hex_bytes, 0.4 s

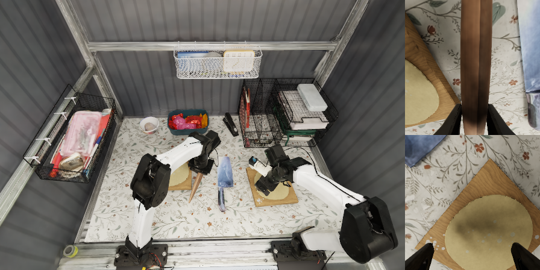R 275 798 386, -10 96 27, 68 -13 72, 88. L -12 811 438, -2 100 3, 94 3 -34, 27. Camera 882, -1 77 63, 100 1 0

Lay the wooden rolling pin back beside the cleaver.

8008008008008008000007AE90C92B7C47DA60AD15
